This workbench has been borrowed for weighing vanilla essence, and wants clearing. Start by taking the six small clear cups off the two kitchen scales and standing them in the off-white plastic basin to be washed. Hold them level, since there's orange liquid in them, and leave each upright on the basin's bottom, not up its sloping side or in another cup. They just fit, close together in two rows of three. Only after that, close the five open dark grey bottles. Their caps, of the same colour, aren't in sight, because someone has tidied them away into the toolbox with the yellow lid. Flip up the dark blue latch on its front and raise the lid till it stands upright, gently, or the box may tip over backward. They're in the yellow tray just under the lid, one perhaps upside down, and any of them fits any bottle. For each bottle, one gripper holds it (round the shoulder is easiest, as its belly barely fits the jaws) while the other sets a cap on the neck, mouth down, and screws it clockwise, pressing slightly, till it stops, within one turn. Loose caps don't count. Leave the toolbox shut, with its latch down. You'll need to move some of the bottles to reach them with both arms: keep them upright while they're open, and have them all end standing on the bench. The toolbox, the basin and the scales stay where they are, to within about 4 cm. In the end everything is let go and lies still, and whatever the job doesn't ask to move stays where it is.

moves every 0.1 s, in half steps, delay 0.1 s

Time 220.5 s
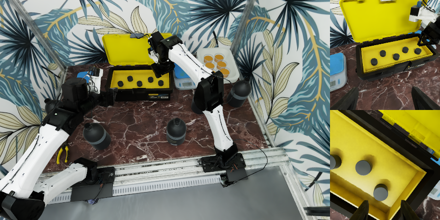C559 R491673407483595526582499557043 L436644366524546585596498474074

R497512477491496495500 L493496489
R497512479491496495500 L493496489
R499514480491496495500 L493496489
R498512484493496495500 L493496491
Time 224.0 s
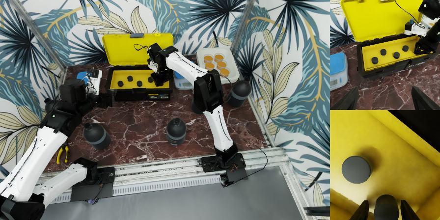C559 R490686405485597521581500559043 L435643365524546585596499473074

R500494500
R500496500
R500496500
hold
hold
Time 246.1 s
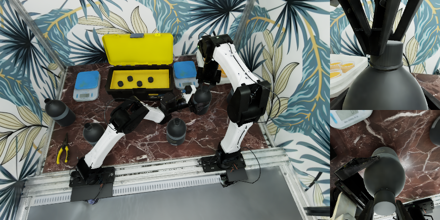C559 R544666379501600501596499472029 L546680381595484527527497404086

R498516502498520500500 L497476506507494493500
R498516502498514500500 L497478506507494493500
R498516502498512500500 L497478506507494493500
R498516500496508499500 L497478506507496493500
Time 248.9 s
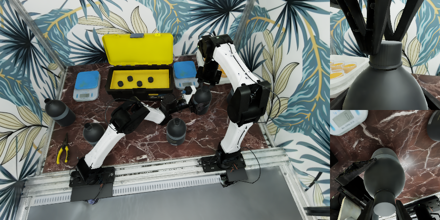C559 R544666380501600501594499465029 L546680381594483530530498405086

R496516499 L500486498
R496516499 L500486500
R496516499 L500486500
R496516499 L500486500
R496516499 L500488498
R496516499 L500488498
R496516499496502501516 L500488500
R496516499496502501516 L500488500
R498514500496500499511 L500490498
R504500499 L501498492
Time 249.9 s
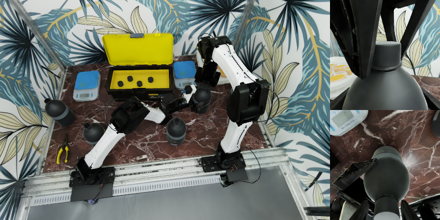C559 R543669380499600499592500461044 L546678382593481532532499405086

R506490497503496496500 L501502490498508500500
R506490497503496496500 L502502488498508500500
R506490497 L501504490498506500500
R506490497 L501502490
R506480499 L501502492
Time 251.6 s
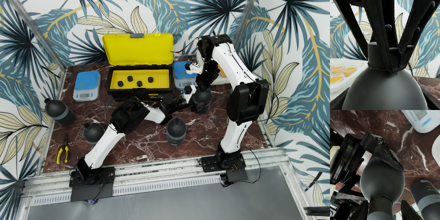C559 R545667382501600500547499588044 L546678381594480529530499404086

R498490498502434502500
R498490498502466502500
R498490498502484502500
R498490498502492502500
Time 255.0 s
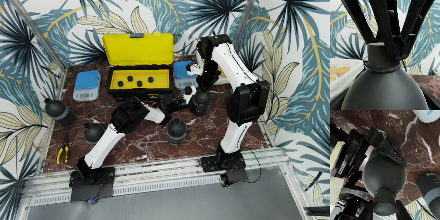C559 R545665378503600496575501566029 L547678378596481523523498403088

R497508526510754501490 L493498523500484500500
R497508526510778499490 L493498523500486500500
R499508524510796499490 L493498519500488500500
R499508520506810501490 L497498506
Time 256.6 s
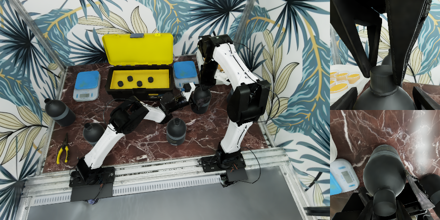C559 R541666381498600500487500401029 L546672382592475531532500405077

R504504499496514497490 L507534493495504509500
R504504499498510498490 L505532495495504509500
R504504499498508498490 L504532497495502509500
R502504500498506498490 L504530499495500507500
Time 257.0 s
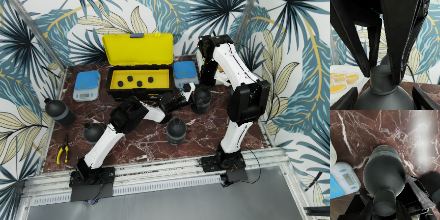C559 R541666380499600500482500402029 L546672381592475529530500405076

R502504500 L504530499495500507500
R502504500 L502530502495500507500
R502504500 L501530504495498507506
R502504500 L501530504495498507500
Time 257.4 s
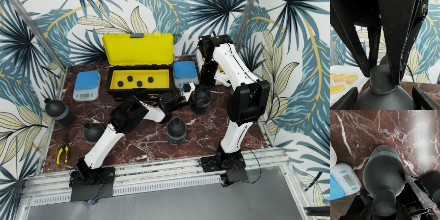C559 R541666380499600500480500402029 L546672381592475529530501405076

R502504500 L502530502495498507500
R502504500 L501530504495498507500
R502504500 L501530504495498507500
R502504500 L501530504495498507500
L502530502495498507500
R502504500498500498516 L502530502495500507500
R502504500498500498516 L502530502495500507500
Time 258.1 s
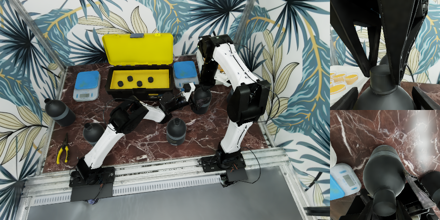C559 R541666380499600500479500402031 L546672381592475529530501405075

R502504500498498498512 L502530502495498507500
R500502500500492498500 L502530502495498507500
R500502500500492500500 L502530502495498507500
R500500500500492500500 L501530504495498507500
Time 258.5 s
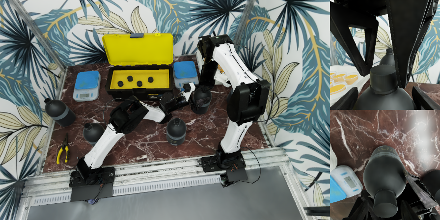C559 R542667381500600500476500403043 L546672381592475529530501405075

R500500498500492500500 L502530502495500507500
R500500498500494500500 L502530502495500507500
R500498498 L502530502495498507500
R500494498 L502528502495498507500
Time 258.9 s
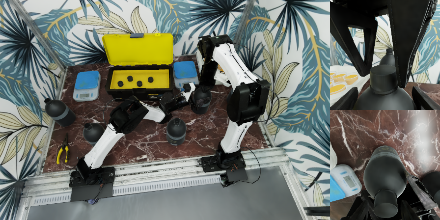C559 R542667381500600500479500402043 L546672381592475529530501405075

R500494498500464500500 L502530502495498507500
R500494498500428500500 L501530504495498507500
R500494500500400500500 L501530504495500507500
R500494498500384500500 L501530504495500507500
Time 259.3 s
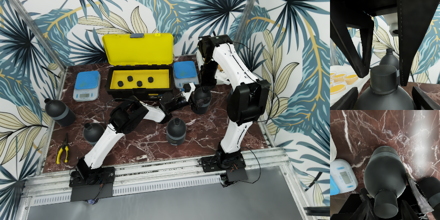C559 R542667380500600500498500400043 L546672381592475529530501405075

R500494500500378500500 L502530502495500507500
R500494498500374500500 L504528501495500507500
R498494498500372500500 L504530501495500507500
R498494500500370500500 L502530502495498507500
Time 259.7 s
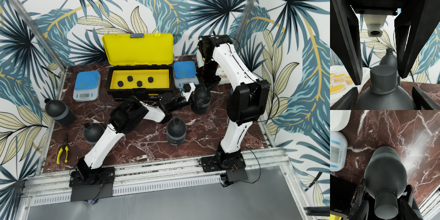C559 R543667380500600500553500415043 L546672381592475529530501405075

R498494500500406500500 L502530502495498507500
R500494500500442500500 L502528502495498507500
R500494500500472500500 L502530502495500507500
R500494502502486500500 L502530502495500507500
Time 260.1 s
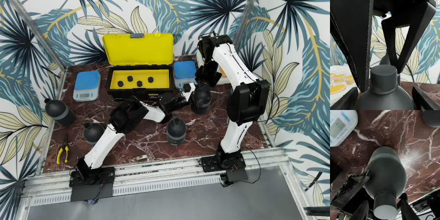C559 R544667380500600500584499446043 L546672381592475529530501405075

R498494502502494500500 L502530502495498507500
R498494502 L502528502495498507500
R498494502 L502528502495498507500
R498494502 L501530504495498507500
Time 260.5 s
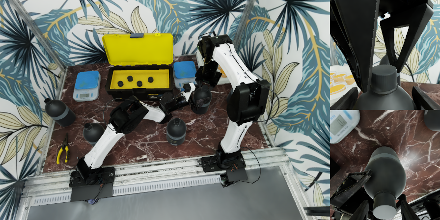C559 R544667380501600500587499450043 L546672381592475529530501405075

R498494502 L501530504495500507500
R498494502 L501530504495500507500
L502530502495500507500
L504530501495500507500
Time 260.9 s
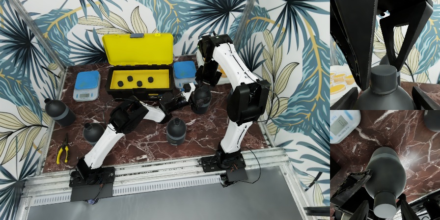C559 R544666380501600500587500450043 L546672381592475529530501405075

L504530501495500507500
L502528502495498507500
R500500500500500500493 L502530502495498507500
R500500498500500500493 L502530502495498507500
R500504498500500500486 L502530502495500507500
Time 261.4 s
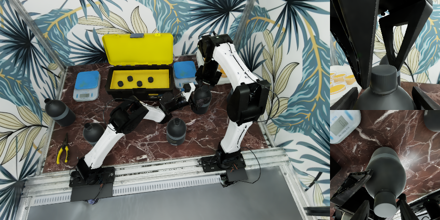C559 R544666380501600500587500450040 L546672381592475529530501405075

R500508498500500500486 L502530502495500507500
R500510498500544502486 L502530502495498507500
R498510500500590502486 L502528502495498507500
R498510500500632502493 L502530502495498507500
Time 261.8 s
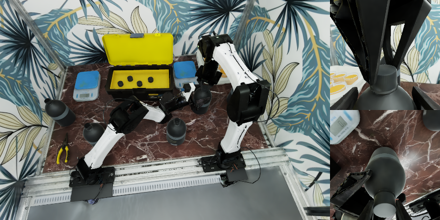C559 R544666380501600500584499446028 L546672381593475528529501404075

R498510502501662504493 L501530506493496507500
R496510503501678504493 L503532510491494509500
R489512505503680506490 L503532510491492509500
R500500500500500500490 L503532508491494509500
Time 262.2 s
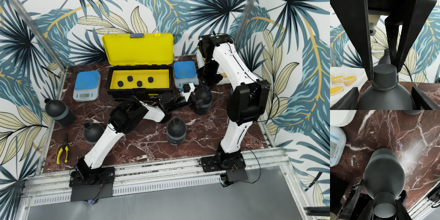C559 R545666379505600499556497417028 L545672380593474526527502404074

R500500500500500500490 L503532508491494509500
R498500500500482502490 L503532510491494509500
R498500500500490502490 L503532510491494509500
R498500500500492502490 L503532510491494509500
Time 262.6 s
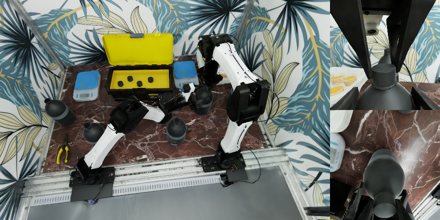C559 R545666379505600499553497415028 L545672380593474526528502404073

R498500500500494502490 L503532510491494509500
R498500500500494502490 L503532510491494509500
L503532508491494509500
L503532510491494509500
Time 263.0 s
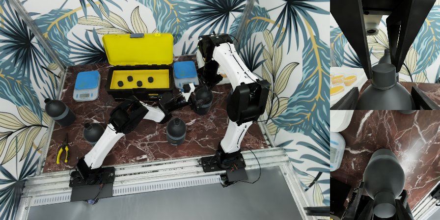C559 R545666379505600499554497416028 L545672380593474526528502404073

L503532510491496509500
L503532510491496509500
L503532508491496509500
R498500498500500502519 L503530508491496509517
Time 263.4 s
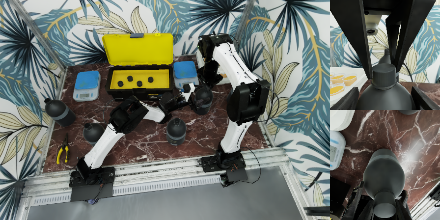C559 R545666379505600499556497417028 L545672380593474526528502404073

R498500498500502502519 L503532508491496509517
R498500500500502500514 L501520508495494505510
L499488508
L497486508
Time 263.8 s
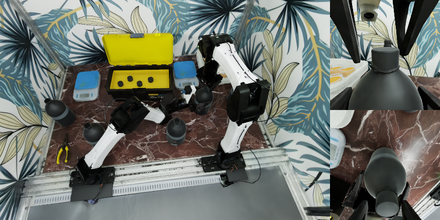C559 R544666379504600499556497417046 L546678380594481528528499404091

L497484508
L480460501
L462438495
L447414491
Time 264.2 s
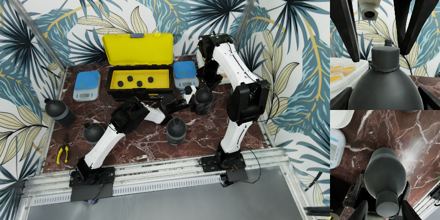C559 R544666379504600499556497417046 L546678380594482529529499404091

R502478500506500501500 L440378482503498494500
R500454500512500502500 L439344474505496491500
R500456500512500502500 L456350478510496485500
R503466496508500501500 L476350485519500476500
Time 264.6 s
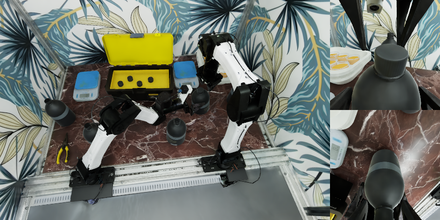C559 R544663380503600503555501417046 L537677377594498534534492406091

R503482490 L491350493526502469500
R505490493 L493356489526504467500
R503492494 L493348489529506465500
R503492496 L494344487531506464500
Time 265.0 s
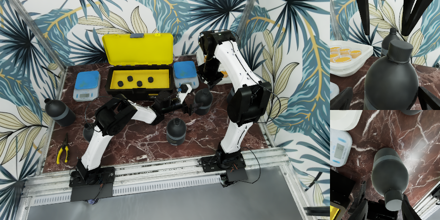C559 R544662380503600503555501417046 L537678378593501536536491407091

R503492496 L493346489531506464500
R502492498502468498500 L484334482528500467500
R502492498501436496500 L477334475524496473500
R502496500499410494500 L472348470516490482500
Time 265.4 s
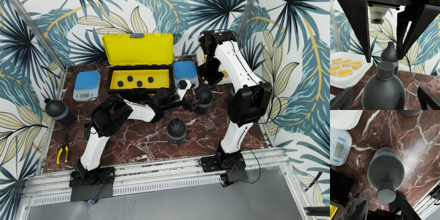C559 R544661379503600503560501420046 L536664377593492535535495406091

R500500502497396494500 L468376466509488489500
R500502502497388494500 L470408466504484497500
R500502502497386494500 L474430464500484502500
R489494507503406496500 L469446458499484504500
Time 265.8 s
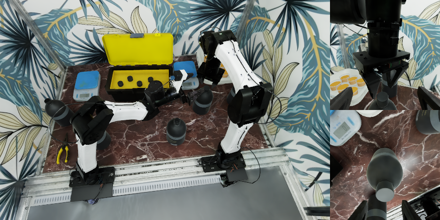C559 R545660379504600504589499455046 L531642372591485539539497408091

R478486511508426499500 L460450450499482504500
R472480514514444504500 L456456448500482502500
R469474518517452506500 L455472442500484500500
R467472520519458507500 L454488437502486500500
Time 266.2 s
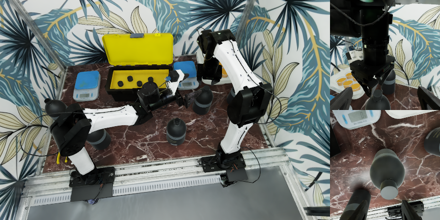C559 R544658380503600507599498489046 L525634363589488545545497411091

R465472524519460509500 L454504437502486500500
R454476526519460509500 L456514438502486500500
R446478529519462511500 L455518440502484498500
R440478530519462511500 L455522440504484497500
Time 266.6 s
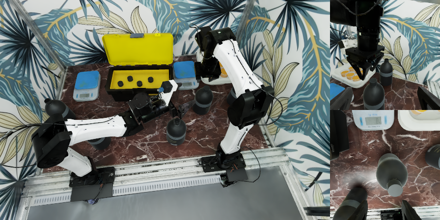C559 R540654381500599515600499507046 L517636351587493549549497413091

R425480533519464513500 L458530448505482495500
R410484537519464513500 L460534454505480495500
R400492539517466512500 L461534459505478493500
R394506543513470510500 L464534465505476491500
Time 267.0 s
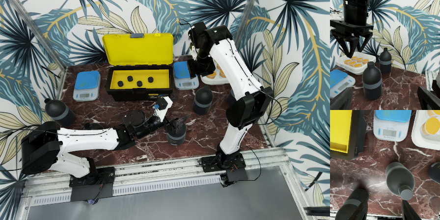C559 R529648384493596525596500526046 L511648339584500554554498416091

R393516545509474509500 L467532474508474487500
R393518547509476507500 L468534480506474487500
R420516540507482507500 L477518491506478487500
R422522540507484507500 L479528489506478489500
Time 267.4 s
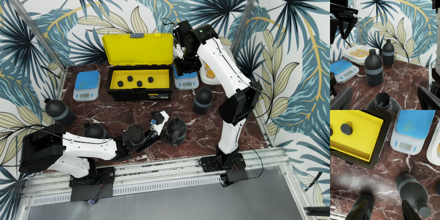C559 R516649388488595528593501537046 L507657333580501560560500420091

R420528544507484507500 L479534487504478488500
R405534550509480507500 L477554477503478490500
R420534544507484507500 L480536485503482490500
R423542546507484507500 L482504498504484486500
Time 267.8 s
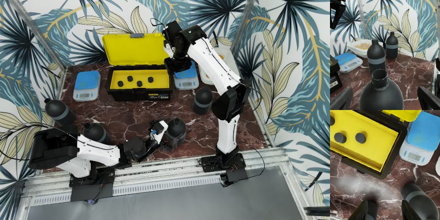C559 R505652392484594529589501545046 L505669329574505567567502425091

R425546551509484507500 L489474507504488482500
R412552559511482509500 L493474505504492482500
R425548549509484507500 L496480503504496486500
R425552551509484507500 L498484502504498488500
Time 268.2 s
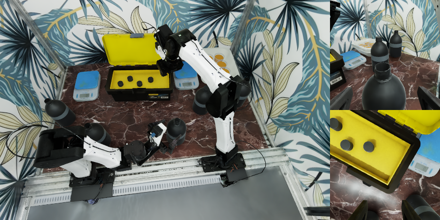C559 R496658396481593531586501550046 L503667330571501570570500429091

R425552553511484509500 L498490500503498490500
R420558558511482509500 L498494498501500494500
R427554551509484509500 L498494498
R434550546507484509500 L500494498
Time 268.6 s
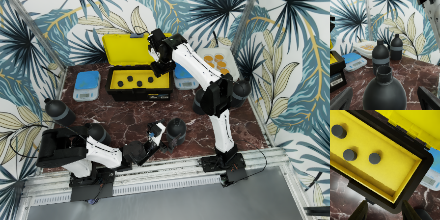C559 R489664402479592533583500555046 L503666330571498571571499429091

R438542540507486509500 L500494498
R440536539509486509500
R443538533507488509500
R450538528505488507500
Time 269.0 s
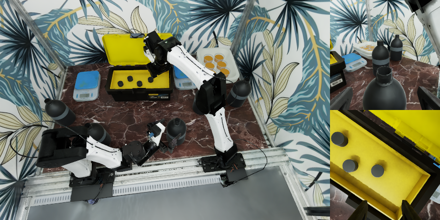C559 R484668406477591535581499558046 L503666330571498571571499429091

R454534526503490506500
R458532527503490506500
R460532525503490506500
R461534521501490506500
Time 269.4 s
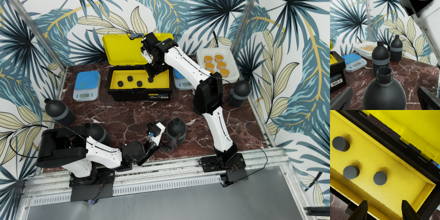C559 R482669407476590535580498560046 L503665330571497571571498429091

R459534521501490506500
R461532517501492506500 L500504500
R466528514501492506500 L500504500
R470526512501494506500
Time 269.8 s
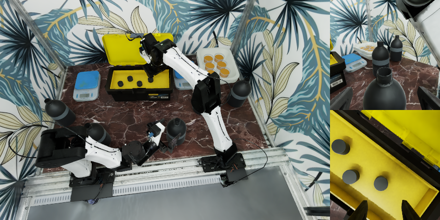C559 R480671409475590536579498561046 L503665330571498571571498429091

R474526513499494506500
R474526511499494506500
R474526511499494506500
R479524509499494506500
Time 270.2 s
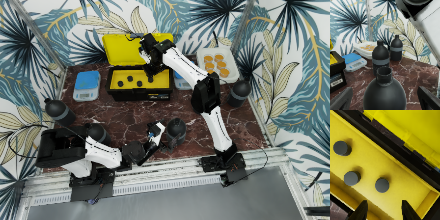C559 R479671409474590536579498562046 L503665330571498571571499429091

R485518506
R492510501
R500508500
R503508496
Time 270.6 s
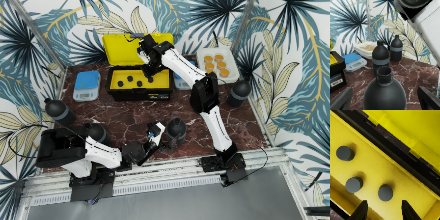C559 R476673411471589536577500563046 L503665330571498571571499429091

R504506497
R504504499
R504502499
hold
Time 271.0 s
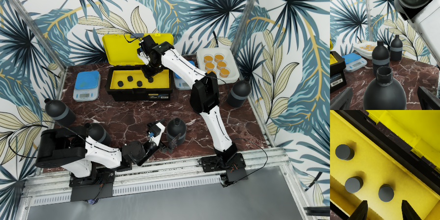C559 R476674410471589535577500564046 L503665330571498571571499429091

hold
R502496500
R502496500
R502496500
R501512504500502498509 L511520511
R501526506500502498509 L517536522
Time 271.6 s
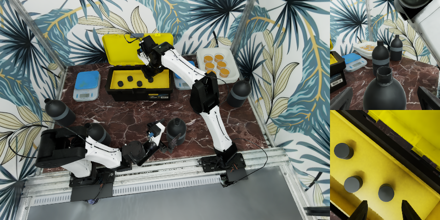C559 R476675410471589534577500564048 L503665330571498571571498429091

R503536506502504498505 L525548527
R501530506 L519530523
R499516510 L522506519503500490500
R494496515507502505500 L524494517504500486500
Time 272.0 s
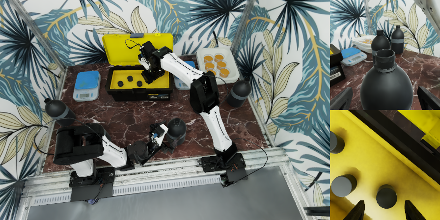C559 R477683409474591532577500564054 L505675333571502570570501429091

R494496515507502505500 L524502519504498488500
R497500510505502505500 L518506516503498492500
R499504508 L516504516503500492500
R499502508 L516502516503500492500
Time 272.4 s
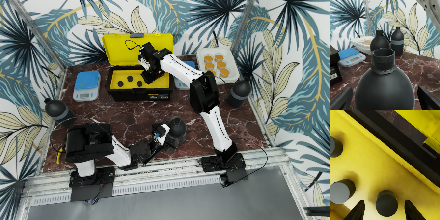C559 R476685410473591533577500564054 L507677334571500570570500429091

R499496510506504503500 L516504516503500494500
R499496510506504503500 L516506514
R501496508 L513504512
R501492506 L511502511
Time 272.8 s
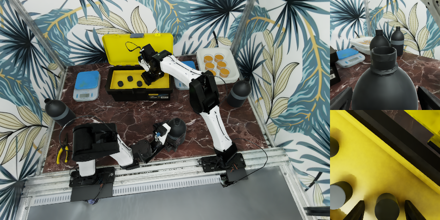C559 R476686411472590533577500564054 L508678335571499570570499429091

R501490506 L509500509
R501492504 L509498509
R501492504 L507498509
R501492504 L507500509
